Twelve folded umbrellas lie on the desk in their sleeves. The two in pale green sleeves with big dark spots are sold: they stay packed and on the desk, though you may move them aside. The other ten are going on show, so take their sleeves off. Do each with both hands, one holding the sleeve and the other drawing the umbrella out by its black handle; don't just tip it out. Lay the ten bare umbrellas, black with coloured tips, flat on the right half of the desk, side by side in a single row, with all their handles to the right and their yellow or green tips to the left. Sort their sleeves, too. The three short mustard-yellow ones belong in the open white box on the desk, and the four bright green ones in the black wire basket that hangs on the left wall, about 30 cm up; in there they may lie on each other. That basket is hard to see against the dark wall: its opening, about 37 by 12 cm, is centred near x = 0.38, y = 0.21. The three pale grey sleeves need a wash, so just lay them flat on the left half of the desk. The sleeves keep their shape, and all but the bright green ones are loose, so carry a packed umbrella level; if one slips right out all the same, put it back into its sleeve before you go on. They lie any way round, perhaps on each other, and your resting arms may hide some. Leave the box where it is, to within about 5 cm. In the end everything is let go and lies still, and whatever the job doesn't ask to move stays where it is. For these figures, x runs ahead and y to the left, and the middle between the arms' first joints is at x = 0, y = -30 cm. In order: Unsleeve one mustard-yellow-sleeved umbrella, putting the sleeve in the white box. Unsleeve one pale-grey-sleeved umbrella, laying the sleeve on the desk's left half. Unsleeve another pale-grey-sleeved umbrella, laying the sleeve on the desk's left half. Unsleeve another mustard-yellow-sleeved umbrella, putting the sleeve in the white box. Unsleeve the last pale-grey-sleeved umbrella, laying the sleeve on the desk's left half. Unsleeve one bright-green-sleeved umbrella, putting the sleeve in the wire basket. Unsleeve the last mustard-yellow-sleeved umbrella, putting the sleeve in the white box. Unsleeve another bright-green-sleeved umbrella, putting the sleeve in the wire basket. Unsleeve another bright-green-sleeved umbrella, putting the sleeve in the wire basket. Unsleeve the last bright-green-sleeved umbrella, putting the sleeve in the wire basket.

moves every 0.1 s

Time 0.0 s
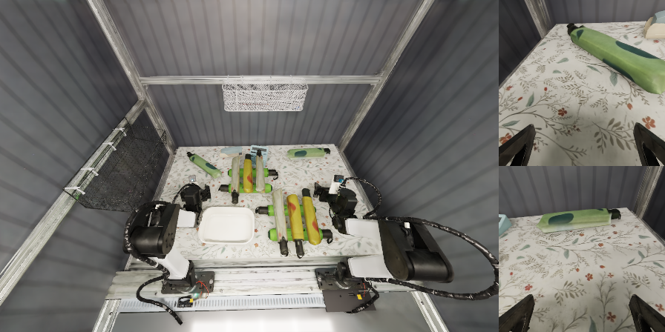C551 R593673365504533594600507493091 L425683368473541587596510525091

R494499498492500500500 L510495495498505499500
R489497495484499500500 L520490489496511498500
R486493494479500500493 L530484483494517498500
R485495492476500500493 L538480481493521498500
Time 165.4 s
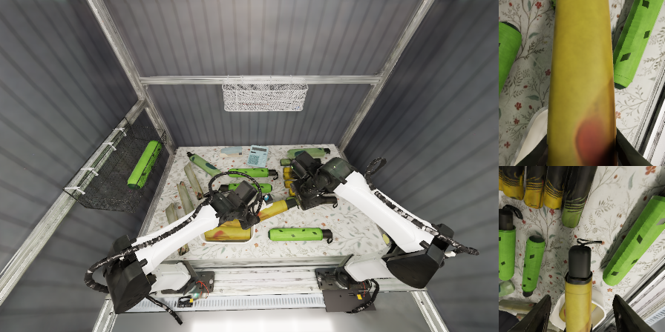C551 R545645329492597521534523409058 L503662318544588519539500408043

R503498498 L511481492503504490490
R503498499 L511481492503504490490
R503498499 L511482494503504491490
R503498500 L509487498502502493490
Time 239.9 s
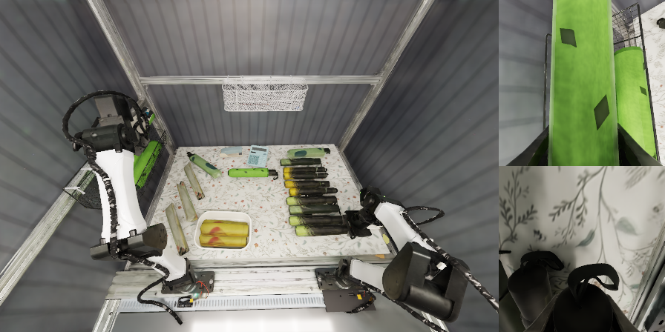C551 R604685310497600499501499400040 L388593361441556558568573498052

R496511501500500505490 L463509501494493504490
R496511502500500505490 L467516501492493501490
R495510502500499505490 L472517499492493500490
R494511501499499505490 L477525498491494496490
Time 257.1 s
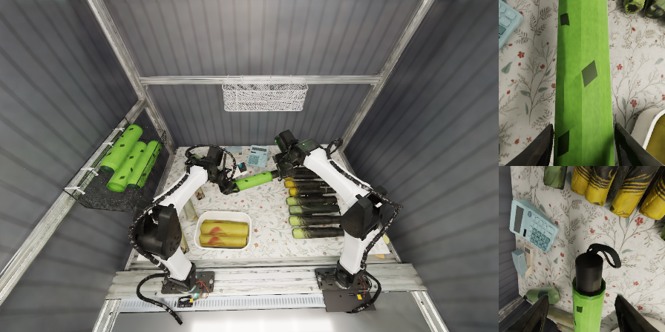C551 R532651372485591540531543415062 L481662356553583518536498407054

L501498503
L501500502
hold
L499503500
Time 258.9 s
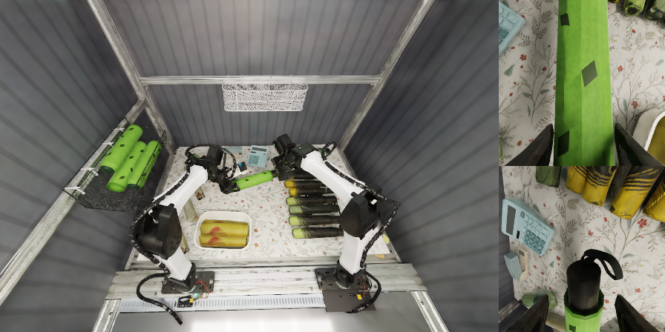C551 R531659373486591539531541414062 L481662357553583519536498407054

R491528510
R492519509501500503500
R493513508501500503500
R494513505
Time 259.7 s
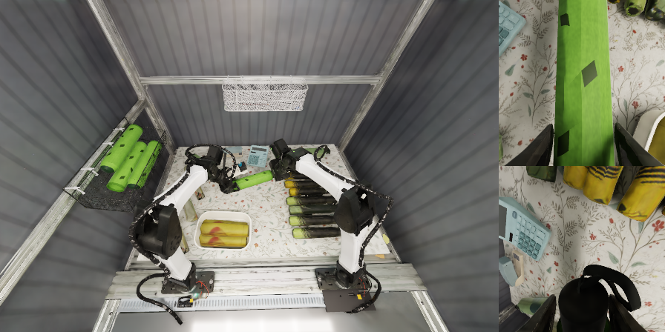C551 R529665377485591540531542415048 L481662357553583519536499407054

R498504499
R498503499
R498503499499500502460
R498504499499500501460
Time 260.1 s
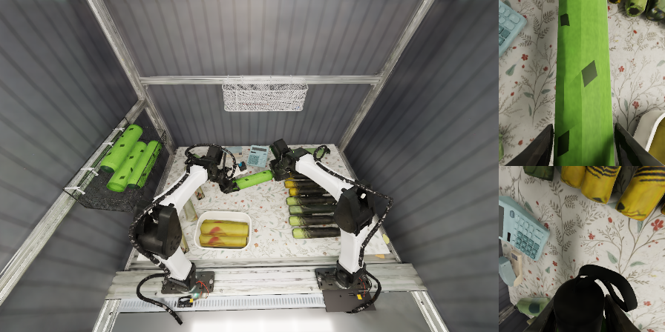C551 R528666376485591539531542415041 L481662358553583519536499407054

R498502501500500501460 L500501498
R499501501500500501460
R499501501500500501460
R506501504 L498500498
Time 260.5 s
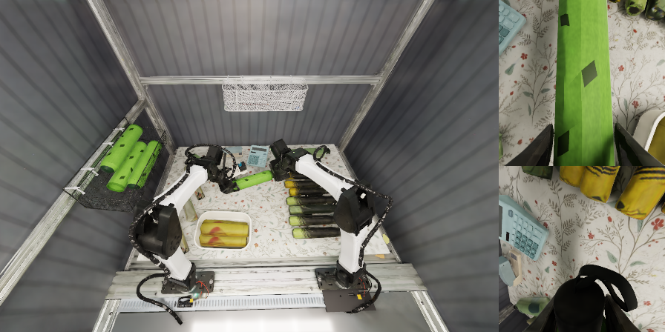C551 R528666376484591538531541414041 L481662357553583519536498407054

R513501506 L496500498
R525500511 L492500496
R538498515 L488500493
R551496520 L482501490
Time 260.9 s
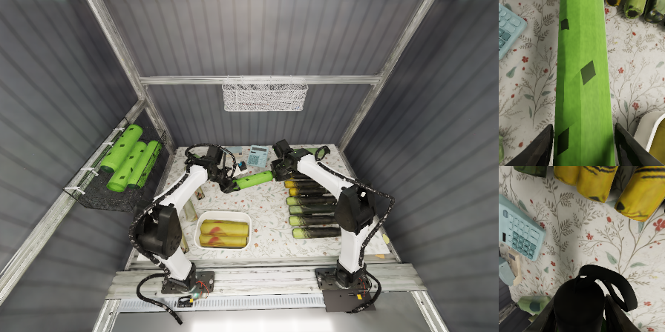C551 R530668377480591536529541413041 L482661358555581520535499406054

R560494523503500496490 L474502486
R557492520504500495490 L471504484498500503490
R557490520504500494490 L468504481497499504490
R559489520505500493490 L466505479497499505490
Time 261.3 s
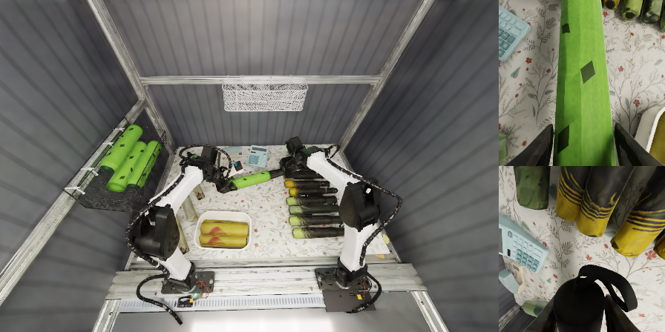C551 R542670382477591535528540413041 L478660358558579520534500406054

R556489519505500492490 L466506479496498506490
R559489520505501492490 L465508478496498507490
R560489520504501493490 L463510478495497507490
R555489519504501493490 L464511478495497507490
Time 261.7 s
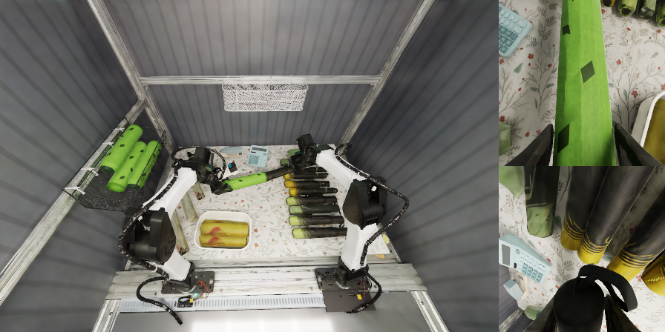C551 R554670386478591535529541413041 L473659355559578521532501405054

R558489521504501493490 L462511478494496507490
R558489522504501493490 L461513477493496508490
R545487518504499495490 L468512478494497507490
R536484516504497498490 L471514476493498506490
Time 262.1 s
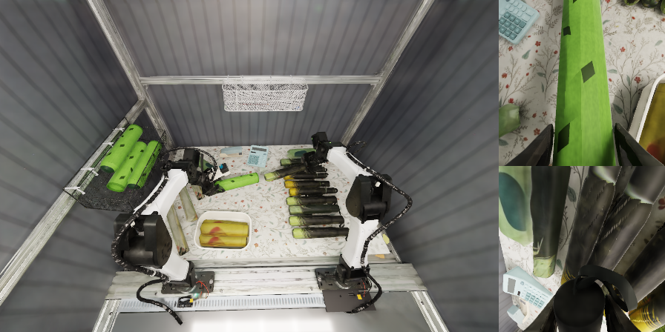C551 R573673392486592536528538412041 L464658354557579524534504406054

R533481515504496500490 L471515474492499505490
R527479515504496502490 L472515475492499505490
R524481503502498502490 L468508472493496504490
R524483490500499502490 L464501468494493504490
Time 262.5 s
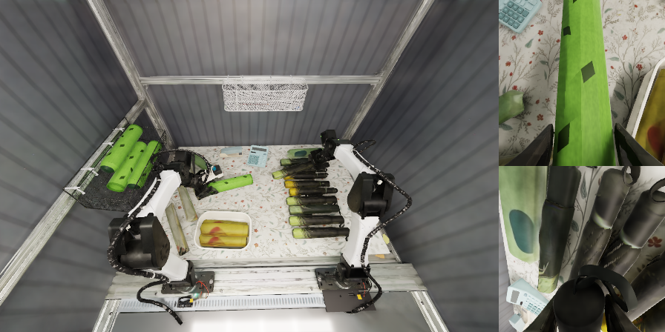C551 R584672396488592536529538412041 L456657352555579526536505407054

R519484481 L462497466495491503490
R513484469498500503490 L469490469496488503490
R507478459499501502490 L478487471497486503490
R503468459501502502490 L484488473496485503490
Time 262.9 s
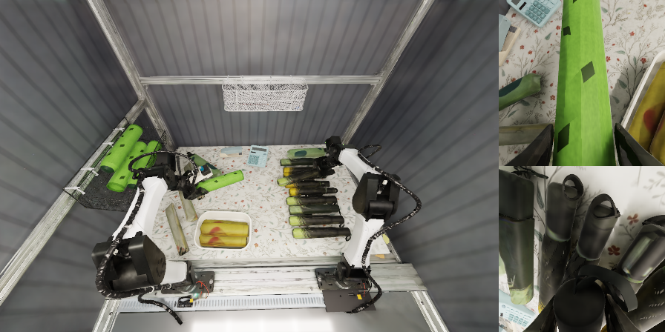C551 R589678385489596527527529408041 L447648347551577537544513411054

R503463460503502502490 L483487475496481503490
R506466461503503501490 L479488477495478504490
R508474460501504501490 L478491479494477504490
R508479458500505500490 L476491481494476505490
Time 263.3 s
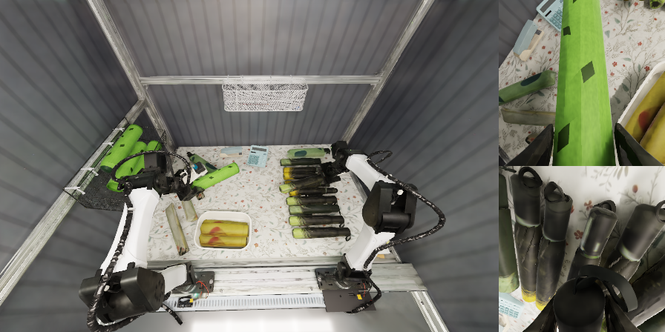C551 R591675372489596525526527407041 L445638343545574550556520419054

R508480457500505500490 L474489482494475506490
R508480458500505500490 L473487484495475506490
R508479458499506500490 L472482485497475507490
R509481457499506500490 L471481485498474507490
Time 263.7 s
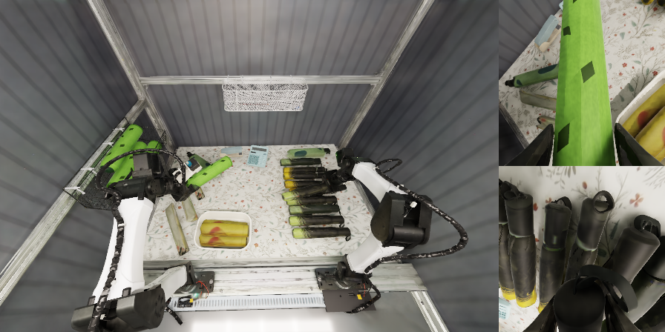C551 R593675360491597522523523405041 L441629340535573559567524430054

R508484455497506501490 L471483486497474507490
R508486452496506501490 L471483486497474508490
R507487451496506501490 L470483486497473508490
R506487452496506500490 L471484486497474508490
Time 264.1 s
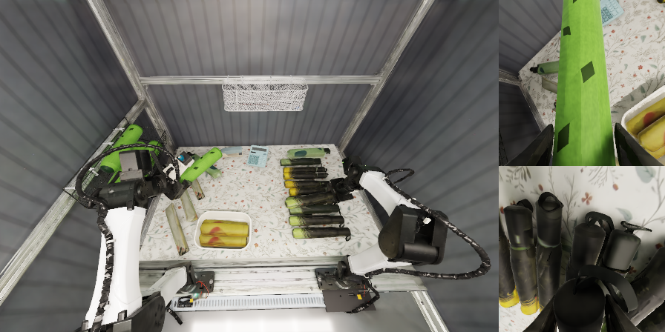C551 R596675346493598518518519403041 L436619338520571568577531445054

R506488451495506501490 L471483486497473508490
R506489450495506501490 L469481486498473509490
R506491450495506501490 L469483486498473509490
R505491448494505501490 L465481486497471509490
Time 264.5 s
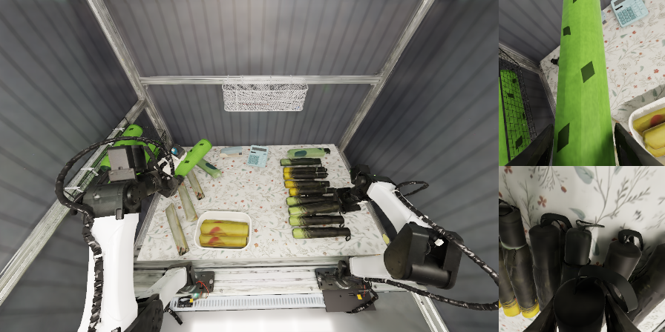C551 R599675333494599514512515402041 L433609336505568573583538459054

R504491447493504501490 L461480486497470510490
R504492452494503501490 L461483487497472509490
R503493453493503501490 L453491490495473508490
R502494453493502501490 L447497492494475507490
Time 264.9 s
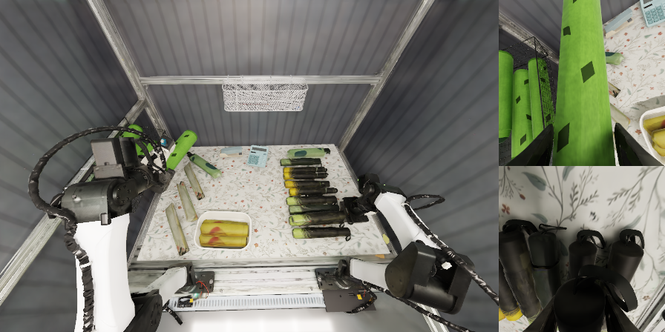C551 R601675321495599510506510401041 L426599334489565575587543475054

R501495454493502502490 L443498495494477506490
R501495452493502502490 L442501497494480505490
R500496451493501502490 L443502497494484504490
R499496456493500502490 L452504498494487503490
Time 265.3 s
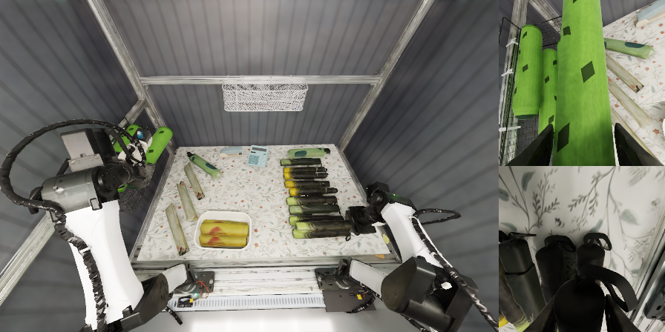C551 R604675310495600506501507400041 L410596334474565571589545491054

R498502457493500502490 L454505499494490503490
R497508459492500503490 L455505500494491502490
R496507465493500503490 L462506499495491502490
R495513473495499503490 L462513499494491501490
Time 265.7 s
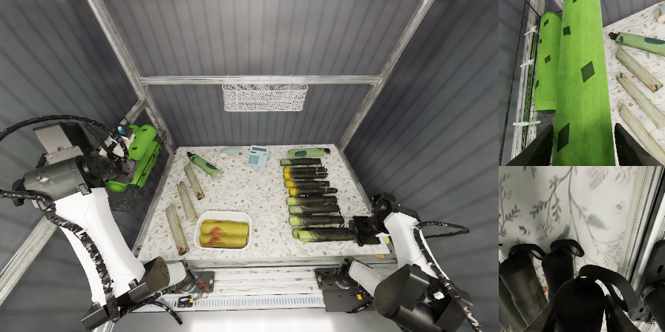C551 R605679301495600502499502400041 L398594335470566569589545495054

R494517480496498502490 L463520498494492501490
R494514484497498502490 L466518497494491501490
R495513490 L471524499494492502490
R498511495 L476528501494494501490
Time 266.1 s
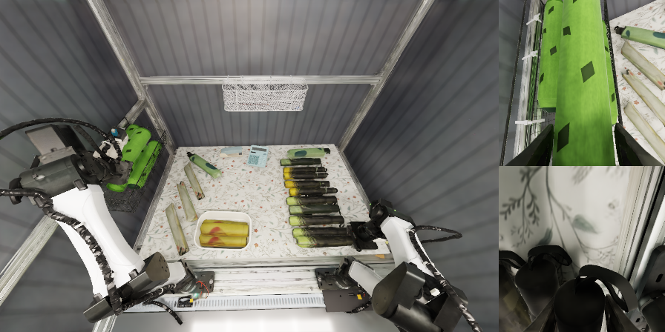C551 R604686298494600499500499400041 L392598336469568567589545496054

R497513494 L476530499494493501490
R497509494 L479521496495493502490
R497506494 L482516495497493504490
R497504494 L484513494497493504490
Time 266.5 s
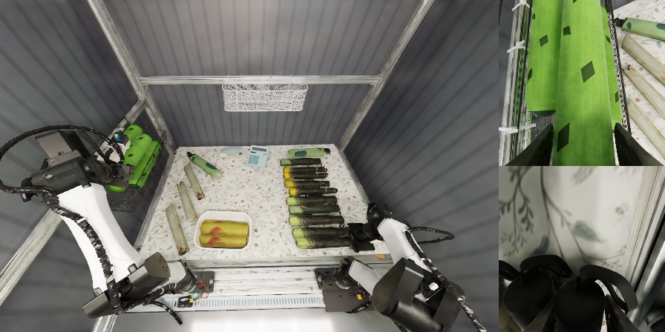C551 R605690299495600500500500400041 L390604336469570564590544495054

R496505493 L484516493497493503490
R495505492 L483515493497493503490
R495504492498499502490 L483516493497493503490
R495504493 L484515493496493503490
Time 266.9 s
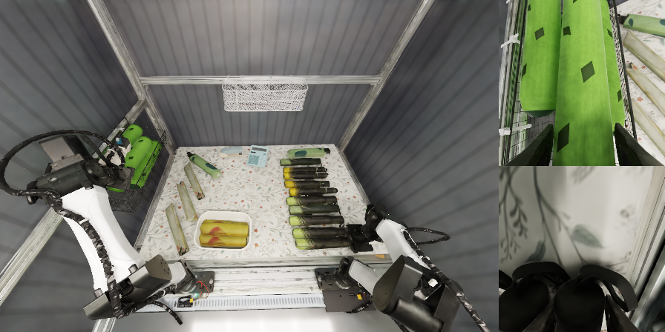C551 R605693299495600501500501400041 L388607336469570564590544496054

R495502493 L485513494496493503490
R496501493498499502490 L486511493497493502490
R496500493498499502490 L487511492496493502490
R495500493498499502490 L488510492496493502490
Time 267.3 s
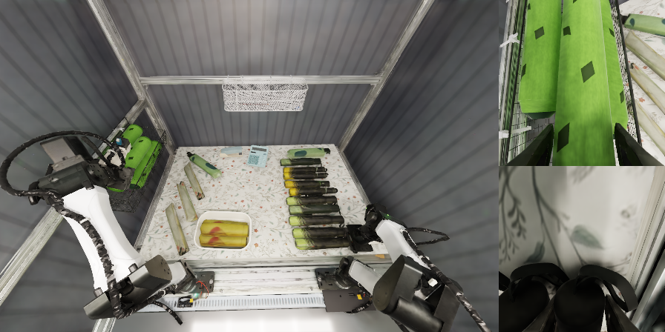C551 R605693299495600501500501400041 L387607337468570564589544496054

R496501493498500502490 L489510492496493502490
R496501493498500502490 L489510492496493502490
R495500493498500502490 L489510492496493502490
R496500493498500502490 L489509492496493502490
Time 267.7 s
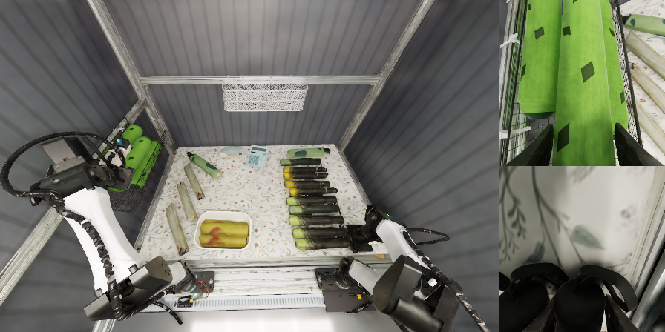C551 R605693299495600501500501400041 L387607337468569565589545496054

R496500493498500502490 L490508492496493501490
R496500494498500502490 L491508492496494501490
R496501494497500502490 L493507493496495500490
R496500494497500502490 L494507494496495500490
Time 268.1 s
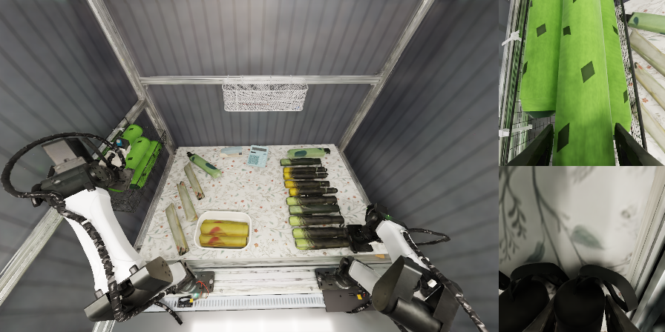C551 R605693298495600501500501400041 L387608337466569564589546497054

R496500494497500502490 L494507494496495500490
R496500494497500502490 L494507494496495500490
R496500494497500502490 L494507494496496500490
R496501494497500502490 L494506494496496500490
R496500494497500502490 L494506494496496500490
R496500494497500502490 L494506494496496500490
R496500494497500502490 L495506495497496499490
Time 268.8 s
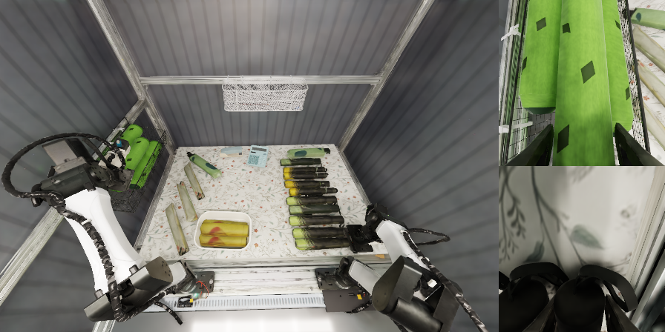C551 R604693298494600501500501400041 L386609336465570562589546498054

R496501495 L497504497498498499490
R497501496 L498502499
R498501497
R498500497
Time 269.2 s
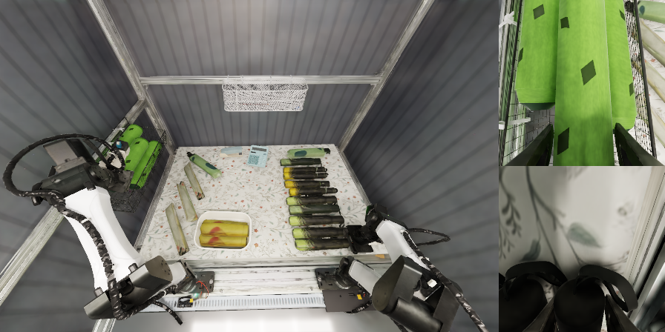C551 R604693298494600500501500400041 L385610335464572560589546499054

R498500497 L501498502
R498500498 L501498502
R498500498 L501498502
R498500498499500500514 L501498502501501500514
R498500498499500500510 L501498502501501500509
R498500498499500500509 L501498502501501500508
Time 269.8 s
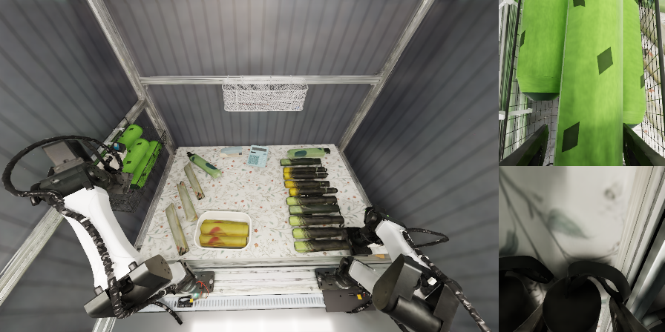C551 R601693294489599495501495400051 L382612332460574554589546503064

R507498508504500497500 L510493510504506500500
R511497513506500495500 L513490513507508500500
R510498514506500495500 L514490513507508499500
R510497513506500495500 L512490512507508499500
